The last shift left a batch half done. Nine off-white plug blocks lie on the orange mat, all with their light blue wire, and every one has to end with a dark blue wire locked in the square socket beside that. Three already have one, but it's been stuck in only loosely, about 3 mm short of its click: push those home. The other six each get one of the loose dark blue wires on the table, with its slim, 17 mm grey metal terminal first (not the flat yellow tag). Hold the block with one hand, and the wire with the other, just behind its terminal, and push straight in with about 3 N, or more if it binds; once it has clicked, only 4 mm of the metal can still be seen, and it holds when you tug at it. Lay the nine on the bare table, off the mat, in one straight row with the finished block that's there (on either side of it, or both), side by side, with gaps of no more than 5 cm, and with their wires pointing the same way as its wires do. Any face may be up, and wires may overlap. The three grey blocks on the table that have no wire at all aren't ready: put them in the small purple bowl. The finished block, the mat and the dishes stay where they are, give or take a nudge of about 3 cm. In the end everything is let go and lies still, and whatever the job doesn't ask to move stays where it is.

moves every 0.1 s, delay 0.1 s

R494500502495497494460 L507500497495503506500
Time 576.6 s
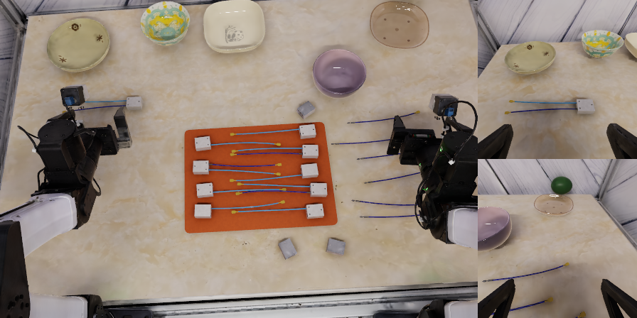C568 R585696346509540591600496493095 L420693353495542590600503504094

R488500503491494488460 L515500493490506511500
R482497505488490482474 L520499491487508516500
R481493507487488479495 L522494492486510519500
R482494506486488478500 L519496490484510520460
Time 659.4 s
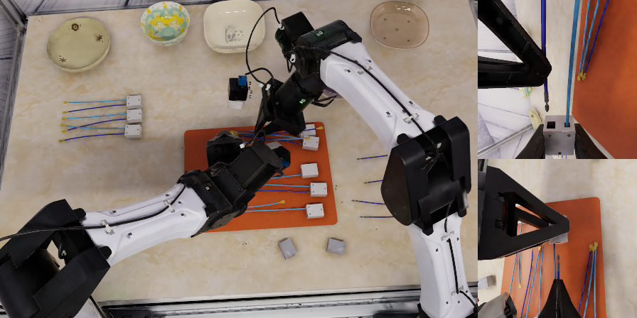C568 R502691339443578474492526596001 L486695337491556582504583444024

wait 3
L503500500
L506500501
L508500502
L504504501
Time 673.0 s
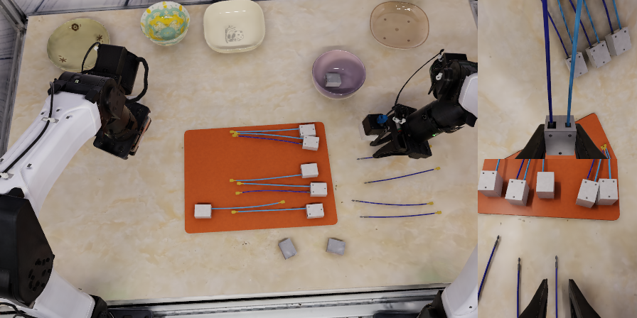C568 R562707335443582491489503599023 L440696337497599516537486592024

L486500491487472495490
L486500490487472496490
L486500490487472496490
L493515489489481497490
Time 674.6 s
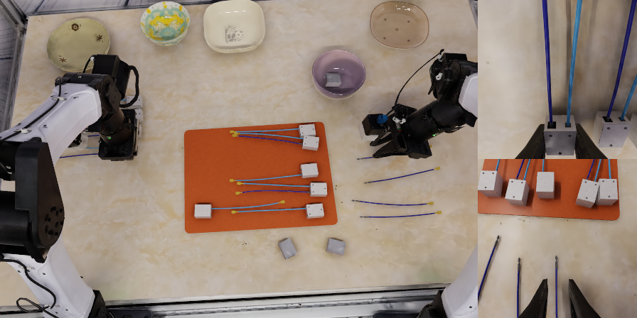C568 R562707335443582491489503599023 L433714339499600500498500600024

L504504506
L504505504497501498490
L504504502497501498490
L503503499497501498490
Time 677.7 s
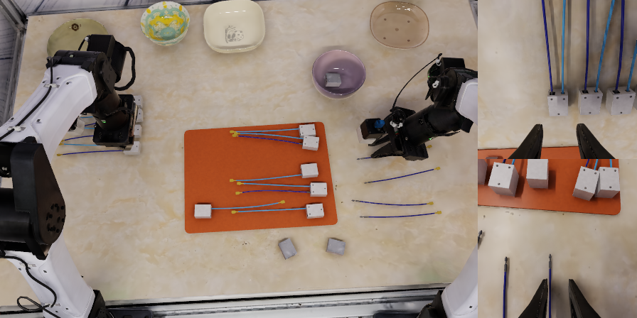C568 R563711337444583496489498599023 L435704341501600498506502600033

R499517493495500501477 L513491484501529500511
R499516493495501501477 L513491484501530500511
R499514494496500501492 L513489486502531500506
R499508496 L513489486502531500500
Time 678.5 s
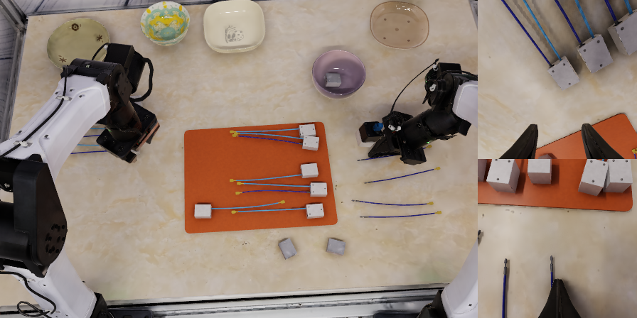C568 R562714335443582493489501599000 L442702334500600497557503582043

R500504498 L512490487502531499500
R500504498 L512491487502531499500
R500504498 L511491486502530499500
R500504498 L512491486502530499500
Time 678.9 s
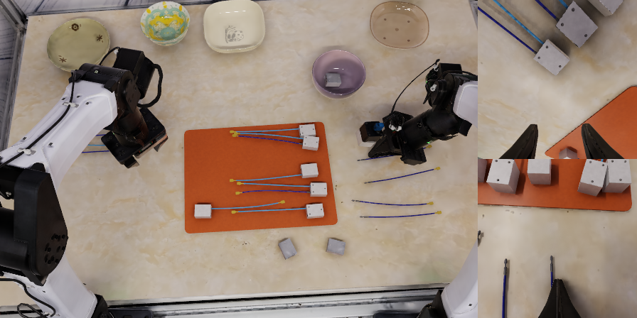C568 R562714335442582493490501599000 L445701331500600496578503562043

R500504499 L513491486502531499500
R500504499 L513491487502531499500
R500504498 L512491487502531499500
R500504499 L512492487502530499500
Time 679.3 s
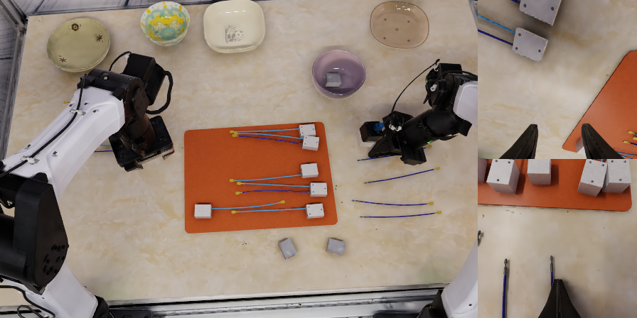C568 R562714335442581493490501599000 L449701328499600496593502538043

R500504499 L512492486503530499500
R500504499 L512493486503530499500
R500504498 L512494487503531498500
R500504498 L512496489503531498500
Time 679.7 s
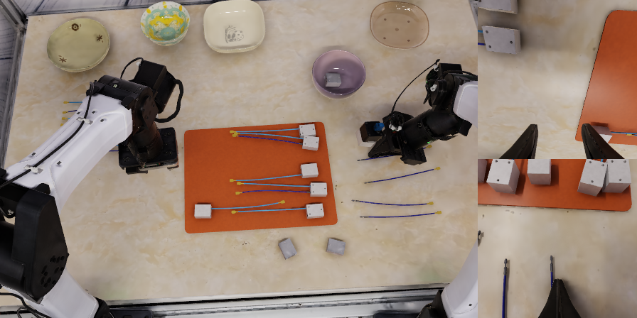C568 R562714335442581493490501599000 L452700324498600496599502510043

R500504498 L512498489503530498500
R500504498 L514499490503530498500
R500504498 L515499491504530497500
R500504499 L515499493505531497500
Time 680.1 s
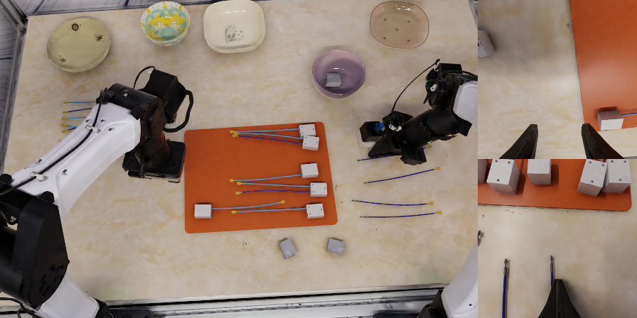C568 R562714335442581493490501599000 L455701320497600494598502482043

R500504498 L515499493505531497500
R500504499 L515499494505530496500
R500504498 L515499494505530496500
R500504498 L515500494504530496500
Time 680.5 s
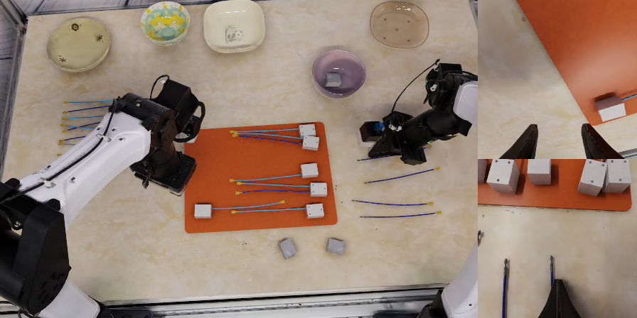C568 R562714335442581493490501599000 L459703316497600495589501454043

R500504498 L516500493504531496500
R500504498 L517500493504531496500
R500504499 L516500492504530496500
R500504499 L516500493505530496500
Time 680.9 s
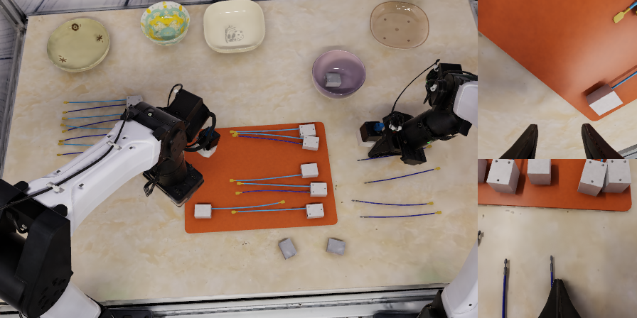C568 R562714335442581493490501599000 L462705313496600495572499431043

R500504498 L516499493505530496500
R500504498 L516499493504530495500
R500504499 L516500493504530495500
R500504499 L516500493504530495500
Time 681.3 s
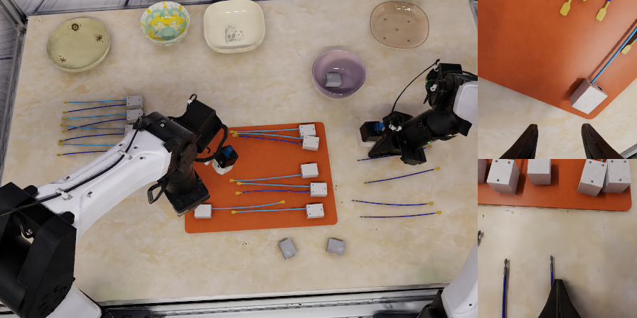C568 R562714335442581493490501599000 L466706310496600495550498414043

R500504498 L516500493504529496500
R500504498 L515499495504526496500
R500504499 L513498496504523495500
R500504498 L511499496503520496500
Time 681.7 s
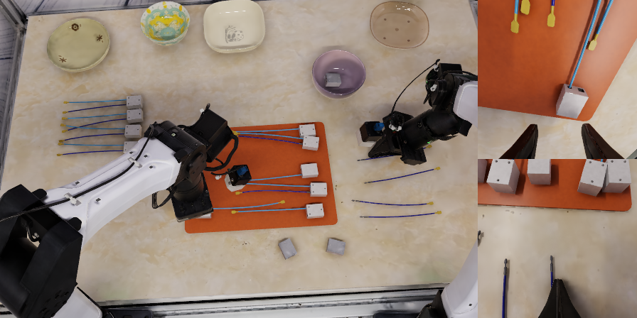C568 R562714335442581493490501599000 L469707308495600496526498403043

R500504498 L511499496503519496500
R500504499 L512499496503519496500
R500504499 L511499496503516496500
R500504499 L508499498503511496500
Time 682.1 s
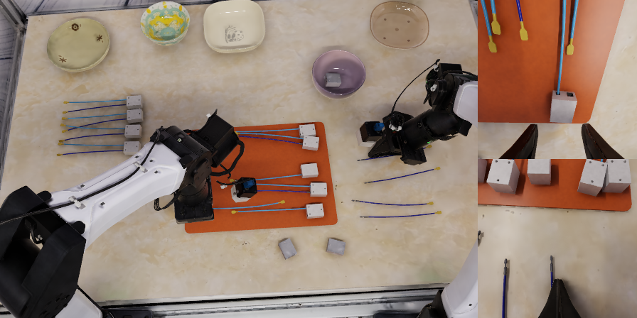C568 R562714335442581493490501599000 L471708306496600497509497400043

R500504498 L506498499503507496500
R500504498 L506497500503504496500
R500504498 L506497501503503496500
R500504498 L506496501503502496500
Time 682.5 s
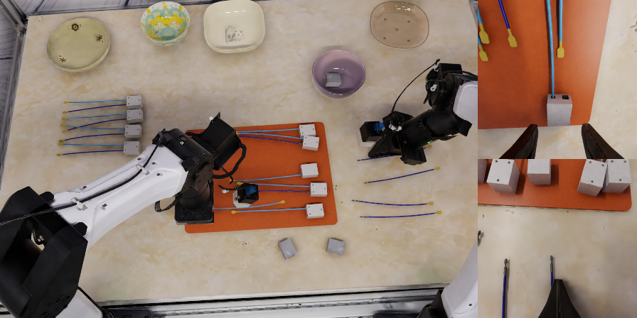C568 R562714335442581493490501599000 L472709306496600497503497400043

R500504499 L506496501503502496500
R500504499 L505496500502502497500
R500504499 L504497500502501497500
R500504498 L502499500
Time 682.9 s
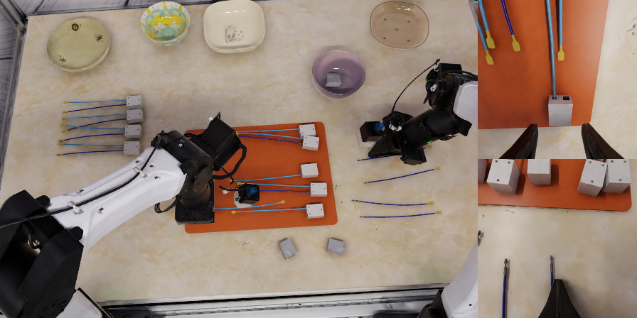C568 R562714335442581493490501599000 L473708306498600500501500400043

R500504498
R500504498
R500504499
R500504499
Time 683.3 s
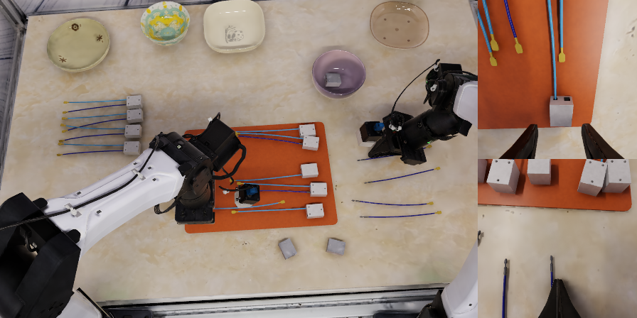C568 R562714335442581493490501599000 L473708306499600501501501400043

R500504498
R500500498 L501507499499501500500
R500496499 L501514499499503501500
R500493498 L500518500
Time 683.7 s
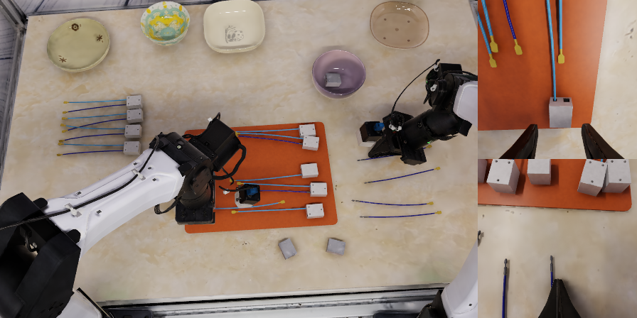C568 R562714335442581493490501599000 L473708306499600501501501400043

R500490499 L500520500
R500487498 L500520500
R500483499 L500518500
R500478499 L500514500
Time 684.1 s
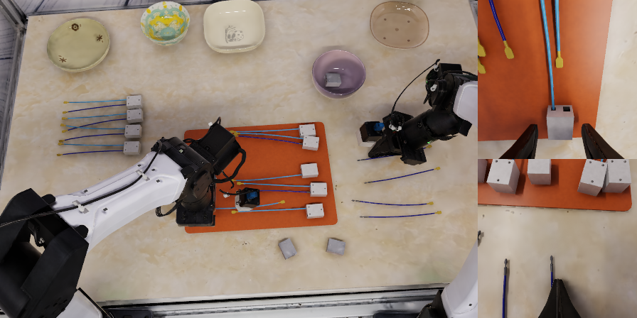C568 R563714335442582493490501599000 L473712306499600501499501400043

R500473500 L500512500
R499467502 L500510499
R499463504 L499509499
R487462501510500501500 L499509498
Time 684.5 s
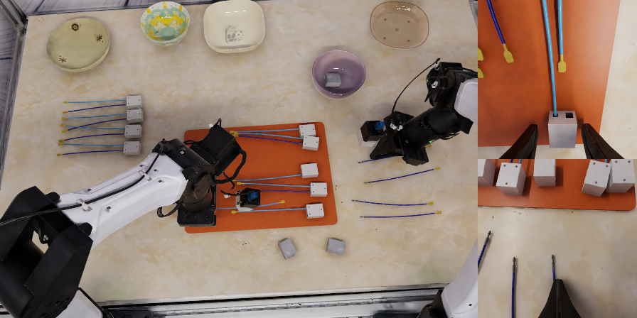C568 R563712334443582490489505599000 L474713307500600501499501400043

R475462498517500502500 L498508498
R465462496523500503500 L498508498
R461463502528500505500 L498507498
R461465509531501506500 L499504499499500501476
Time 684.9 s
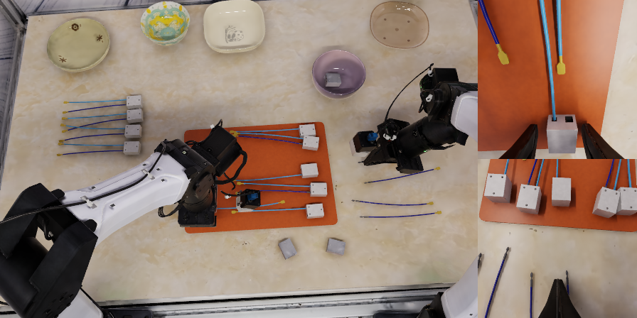C568 R557708328444583496488497599000 L473715306499600500498500400043

R462466512532501507500 L500501499500500500476
R461464514532501507500 L500500500500500500468
R460462516533502508500 L500499500500500500476
R460461516533502508500 L500492500500500500477
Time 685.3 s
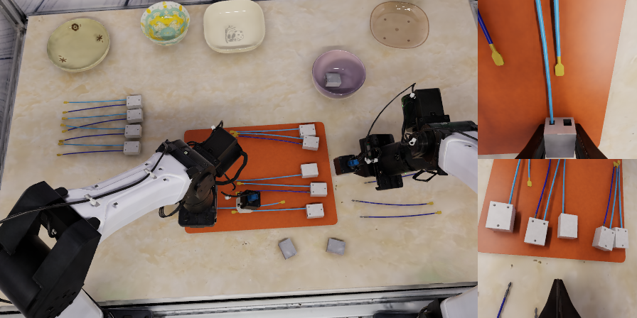C568 R546706323441580513486475596000 L473715306499600500498500400024

R460460515533502507500 L500484500500500500477
R461459516534503506500 L500473500
R462458517535504506500 L501462501
R465457517534504506500 L504451506501499499490
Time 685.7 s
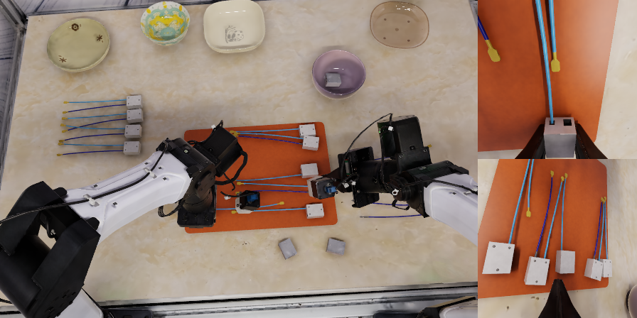C568 R534704319438573528486454588000 L473714306497600498498498400024

R467456518533505507500 L504445509500498499490
R474456520529505507500 L502453508
R474455519528505507500 L504465514495497500490
R473454518529506508500 L505475522491495501490
